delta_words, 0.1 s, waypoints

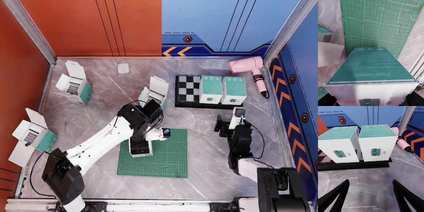R 305 881 366, 9 42 90, 99 3 -11, 94. L -82 833 248, -1 100 0, 10 0 -100, 81. Camera 950, -1 90 44, 100 1 0

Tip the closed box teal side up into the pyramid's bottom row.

R right 0 tipaway 0 L right 22 up 12 away 12 tipaway 7 ccw 7 tipright 7 close 6
